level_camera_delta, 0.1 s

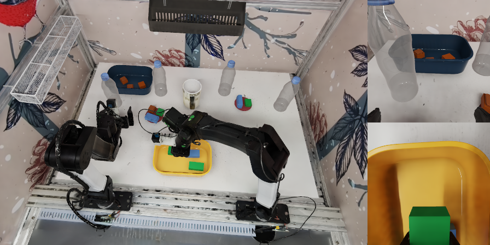R -22 848 390, -27 96 2, 11 1 99, 31. L -280 830 586, -2 22 98, 100 2 1, 91. Camera 946, 1 85 53, 100 -1 0

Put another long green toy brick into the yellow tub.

R480519494502497501469 L500500500500500500500
